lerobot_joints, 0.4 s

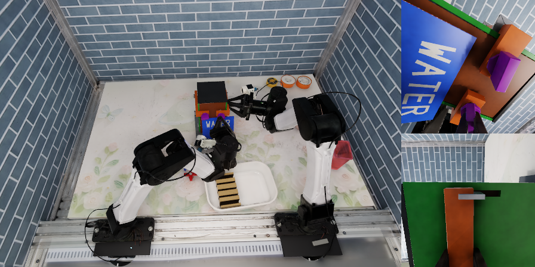R joints 9 125 61 66 -69 91, 437 -81 147, 22 98 0, 0 0 -100, 23. L joints -61 125 60 66 -65 -117, 359 -41 146, 100 5 -1, -2 47 88, 8. Camera -179 35 836, 57 0 -82, -3 -100 -2
{"right_j1.pos": 9.0, "right_j2.pos": 125.3, "right_j3.pos": 60.5, "right_j4.pos": 65.6, "right_j5.pos": -69.0, "right_j6.pos": 91.0, "right_grip.pos": 25, "left_j1.pos": -61.4, "left_j2.pos": 125.4, "left_j3.pos": 60.4, "left_j4.pos": 66.2, "left_j5.pos": -65.4, "left_j6.pos": -116.8, "left_grip.pos": 9}

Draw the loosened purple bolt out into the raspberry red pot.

{"right_j1.pos": 9.0, "right_j2.pos": 125.3, "right_j3.pos": 60.5, "right_j4.pos": 65.6, "right_j5.pos": -68.9, "right_j6.pos": 90.9, "right_grip.pos": 0, "left_j1.pos": -62.7, "left_j2.pos": 124.9, "left_j3.pos": 59.7, "left_j4.pos": 66.5, "left_j5.pos": -66.6, "left_j6.pos": -117.1, "left_grip.pos": 1}
